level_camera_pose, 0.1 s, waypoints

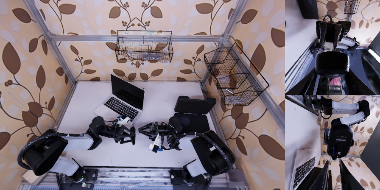R -14 706 325, -100 -1 -1, 1 -99 -11, 22. L -61 697 285, 97 1 -22, 2 -100 2, 57. Camera 888, -1 77 63, 100 1 0
R497677331400499499501401489022 L485674321597501478502400502057

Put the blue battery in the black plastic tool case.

R493677332400499501501401489021 L485674321597501477501400502016
